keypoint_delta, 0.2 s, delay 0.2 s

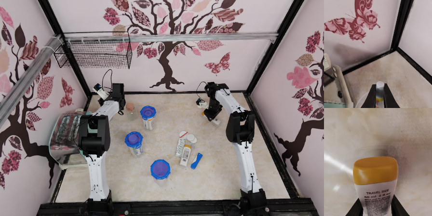R 299 838 625, 11 99 1, 70 -9 71, 39. L -369 720 667, -79 40 46, 49 -2 87, 12. Camera 875, -1 77 64, 100 1 0

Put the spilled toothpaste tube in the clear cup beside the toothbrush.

R525440476446486587428485566 L505541502493506485505504506
